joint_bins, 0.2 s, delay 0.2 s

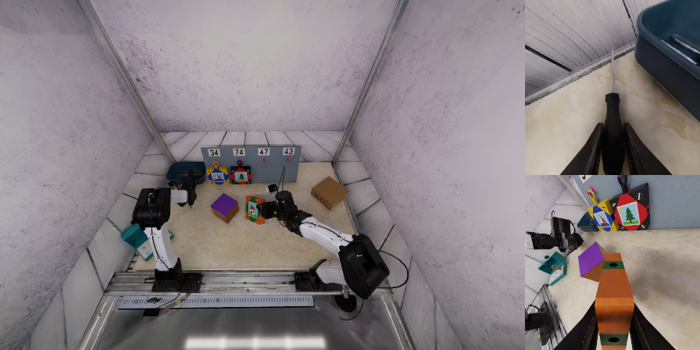R joints 34 74 38 3 -15 27, 294 -60 165, 54 66 -52, 44 -75 -50, 30. L joints 2 119 63 -1 -39 -44, 444 429 25, 41 64 -64, 84 -54 0, 25. Camera -142 -67 893, 66 0 -75, 0 -100 0

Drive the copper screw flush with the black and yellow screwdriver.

128 128 128 128 128 128 0 128 128 128 129 128 129 146
